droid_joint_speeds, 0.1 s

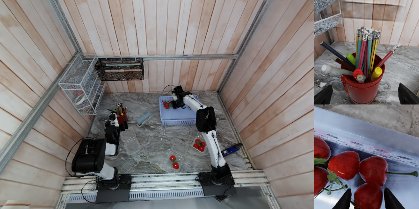R joints 18 147 128 -47 0 -1, 561 -131 29, 38 11 -92, 30 -95 1, 49. L joints 0 89 14 65 -3 -4, 377 316 130, 98 6 -17, 7 -100 4, 94. Camera -125 51 900, 63 -2 -78, -3 -100 -1

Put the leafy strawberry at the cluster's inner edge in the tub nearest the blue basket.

[-0.01, -0.03, -0.03, 0.04, -0.01, 0.00, 0.55, 0.00, 0.00, 0.00, 0.00, 0.00, 0.00, 0.00]
